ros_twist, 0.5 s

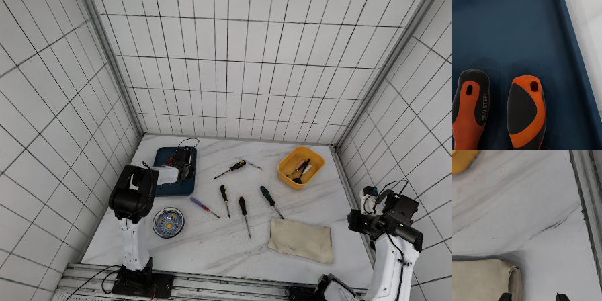R 226 -416 175, 55 -10 -83, -18 -98 -1, 30. L 492 259 24, 64 11 -76, -4 -98 -17, 17. Camera -107 21 857, 67 4 -74, 8 -100 2

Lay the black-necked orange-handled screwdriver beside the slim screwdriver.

right_twist: {linear: {x: 0.000, y: 0.000, z: 0.000}, angular: {x: 0.00, y: 0.00, z: 0.00}}
right_gripper: {position: 0.030}
left_twist: {linear: {x: 0.001, y: -0.001, z: 0.000}, angular: {x: 0.00, y: 0.00, z: 0.00}}
left_gripper: {position: 0.000}
